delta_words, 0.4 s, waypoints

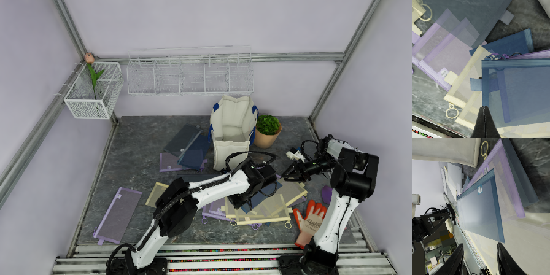R 350 812 440, -84 53 -10, 53 85 4, 41. L 129 806 338, -5 98 17, 81 -5 59, 0. Camera 900, 0 78 63, 100 0 0

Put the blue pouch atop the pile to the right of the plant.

R right 0 tipaway 0 open 1 L right 5 down 9 away 2 tipaway 0
